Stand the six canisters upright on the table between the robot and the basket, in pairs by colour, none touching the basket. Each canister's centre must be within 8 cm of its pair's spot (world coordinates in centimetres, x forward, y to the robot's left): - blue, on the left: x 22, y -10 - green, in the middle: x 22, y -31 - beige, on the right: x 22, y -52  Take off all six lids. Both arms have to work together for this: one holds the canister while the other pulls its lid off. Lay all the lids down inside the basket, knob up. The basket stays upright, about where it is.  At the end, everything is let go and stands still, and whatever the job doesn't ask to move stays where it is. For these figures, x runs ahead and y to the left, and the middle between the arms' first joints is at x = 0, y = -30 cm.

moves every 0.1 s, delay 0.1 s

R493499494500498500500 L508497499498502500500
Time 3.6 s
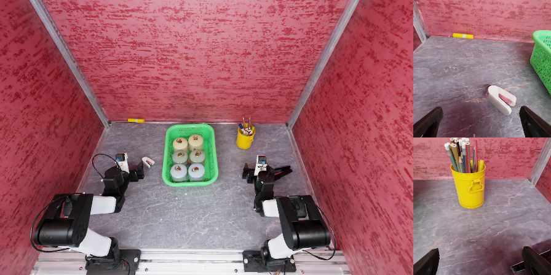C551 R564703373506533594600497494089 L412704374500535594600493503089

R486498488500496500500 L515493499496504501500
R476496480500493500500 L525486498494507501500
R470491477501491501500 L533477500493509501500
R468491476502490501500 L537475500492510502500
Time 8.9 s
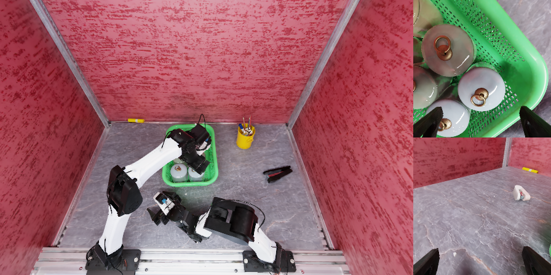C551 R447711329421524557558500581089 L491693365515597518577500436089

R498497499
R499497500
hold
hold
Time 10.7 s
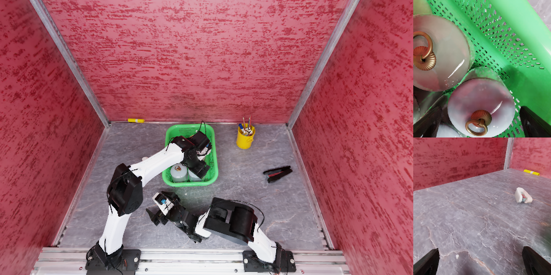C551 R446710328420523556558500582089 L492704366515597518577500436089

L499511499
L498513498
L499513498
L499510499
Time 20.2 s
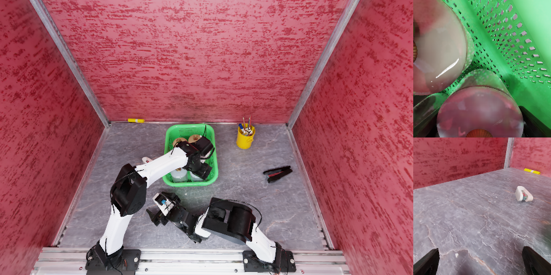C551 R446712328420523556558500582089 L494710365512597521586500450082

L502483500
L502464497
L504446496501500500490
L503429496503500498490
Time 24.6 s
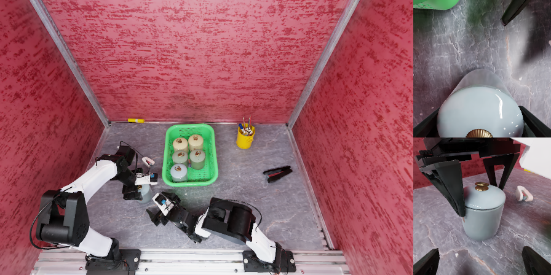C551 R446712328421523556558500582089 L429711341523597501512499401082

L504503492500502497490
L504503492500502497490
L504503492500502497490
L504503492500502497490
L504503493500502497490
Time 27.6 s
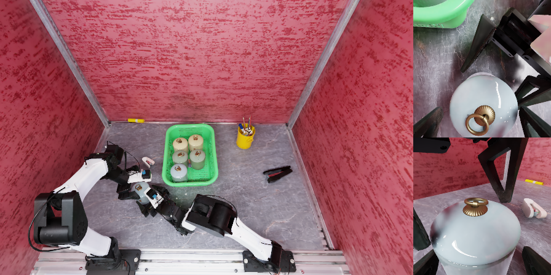C551 R432716339420510559559500581089 L428705341542591501510497401088

R491494504504499505500 L498494506
R491496503503499504500 L498494506
R491496503503499504500 L498495505
R492496503503499504500 L499497503
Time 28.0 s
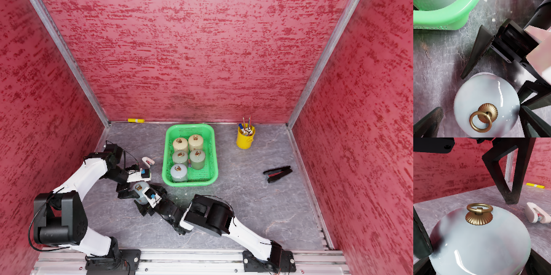C551 R429716340419506559559500581089 L428704342542591503509499400088

R495496502503499503500
R498497501502499502500
R500496500
R500496500
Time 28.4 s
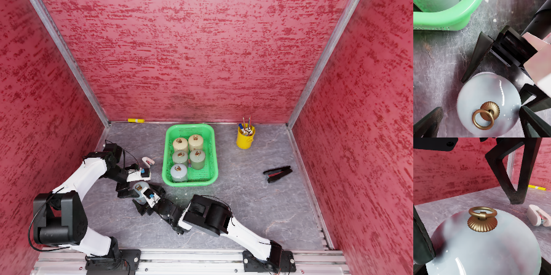C551 R427716340419505558558500581089 L428704343542591503509499400088

R500496501502499502500
R500496501
R500497501
hold
hold
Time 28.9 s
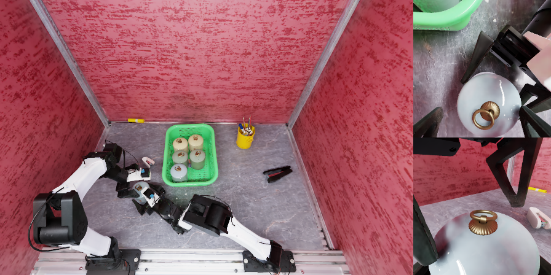C551 R427715340418503558558500582089 L428704343542591503509499400088

hold
hold
hold
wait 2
R500500500499500500460 L500500500500500500460
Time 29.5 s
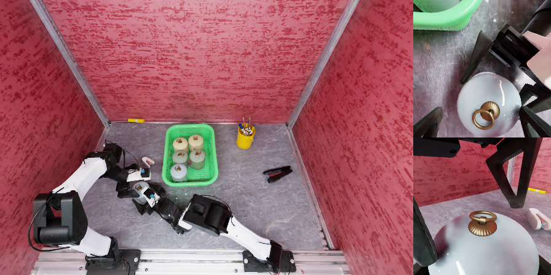C551 R427715341418502558558499582089 L428704343542591503509499400088

R500501500499500500460 L500500500500500500460
R500500500499500500460 L500500500500500500460
R500501500500500500460 L499501502501500501468
R500500499500500500460 L499501504502500501477
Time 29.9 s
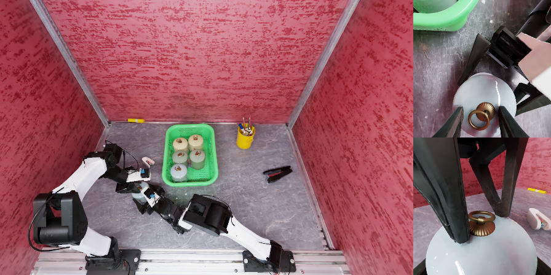C551 R427715341418502558558499582081 L428704341543590501509497400034

L498501504502500501489
L498501503502500501489
L498501503502500501489
L499495501
L499489499
L498476503
L498463508
L498460522
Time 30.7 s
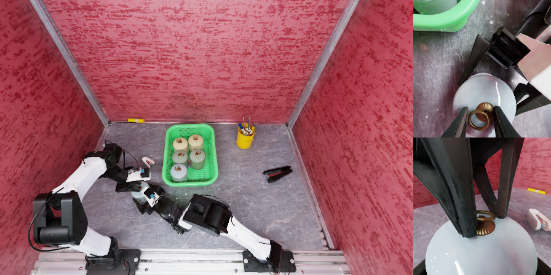C551 R427713341418500558558500582081 L428702341543590501509496400028

R502509500498500497490 L498465533
R501507498 L509479531499498501490
L520491517493497501490
L531493507491495501490
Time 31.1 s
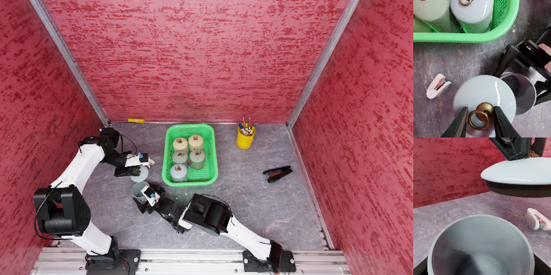C551 R427715342419502558558499581081 L428691356542590510510506401028

L538489505493494501490
L538488504494493501490
L538490504494491501490
L538492504494491501490
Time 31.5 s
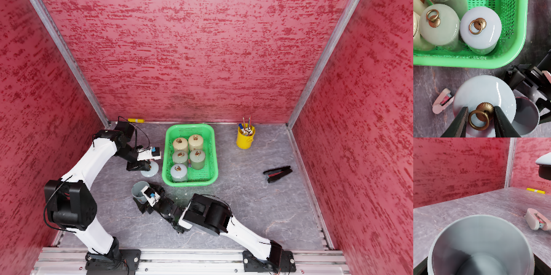C551 R427715342419502558558500581081 L440688360541591508511504401028

L539494504494490500490
L539494505495490500490
L539494505496490500490
L540495505497491500490
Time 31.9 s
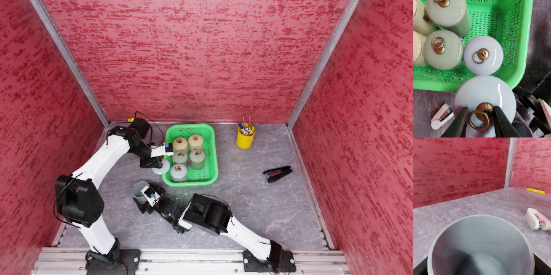C551 R428715341419502558558500581081 L453687362541591508517501401028

L541495505498491499490
L541496505498491499490
L541497505499491499490
L542497505499491499490
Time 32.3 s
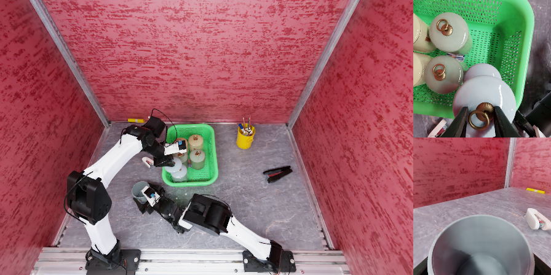C551 R428715341419502558558500581081 L466686364542591509522500402028

L542498504500491498490
L542498505500491499490
L542500505500491499490
L542503506500492500490
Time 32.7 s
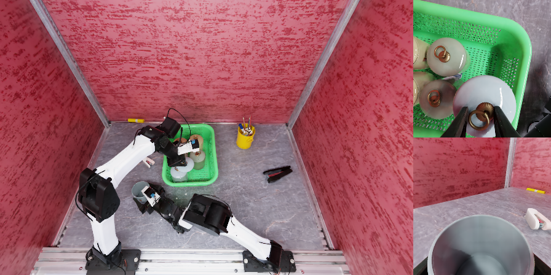C551 R428715341419502558558500581081 L480686365542590511527499404028

L541507505500492500490
L536515505499492502490
L532521505499493504490
L521529504498494506490
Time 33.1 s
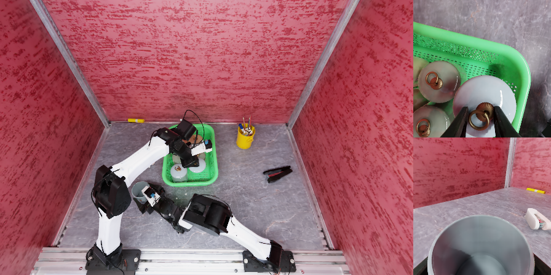C551 R428715341419502558558500581081 L493690366541590512531499405028

L511535503498495508490
L503539502498496509490
L499538502499497509490
L498530500499498507490
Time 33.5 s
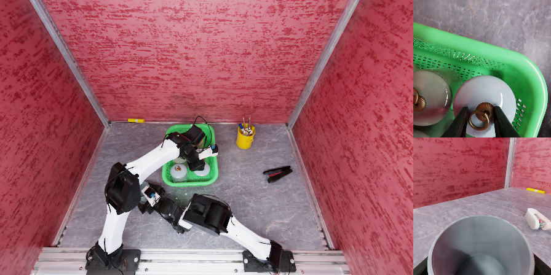C551 R428715341419502558558500581081 L497701367535593511534498406028

L498529498498499507490
L499527498498499506490
L500527497498499506490
L500525496498500506490
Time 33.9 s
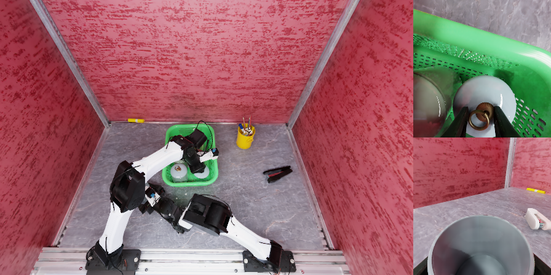C551 R428715341419502558558500581081 L497708368530595510535499406028

L499519495499500505490
L499517495499500505490
L498515495499499505490
L498516495498499505490
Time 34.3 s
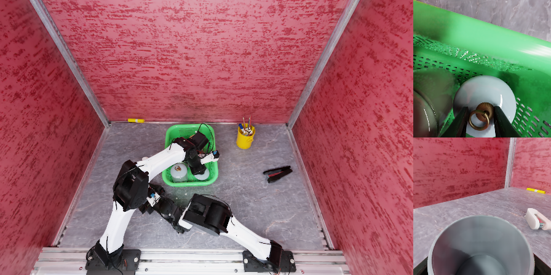C551 R428715341419502558558500581081 L497712369528595510535500406028

L498518495498499505490
L498518495498499505490
L498515495498500504490
L499512495498500504490
